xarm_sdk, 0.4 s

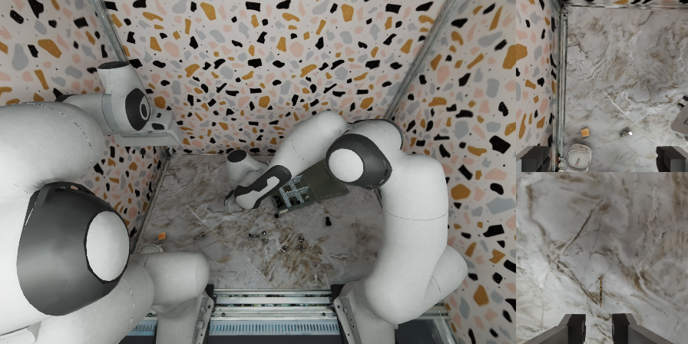R 392 129 77, -1 -2 -100, 83 -56 0, 19. L 390 406 383, -1 0 -100, 3 -100 0, 78. Camera -131 68 894, 65 -1 -76, 0 -100 1
right.set_servo_cartesian([391.5, 128.8, 77.3, 179.8, 1.1, 56.3])
right.set_gripper_position(211)
left.set_servo_cartesian([389.5, 406.0, 382.5, 179.8, 0.3, 1.8])
left.set_gripper_position(850)

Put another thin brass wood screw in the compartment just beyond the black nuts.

right.set_servo_cartesian([397.3, 133.8, 19.5, 180.1, 0.0, 56.3])
right.set_gripper_position(209)
left.set_servo_cartesian([389.4, 405.9, 382.5, 179.7, 0.4, 1.7])
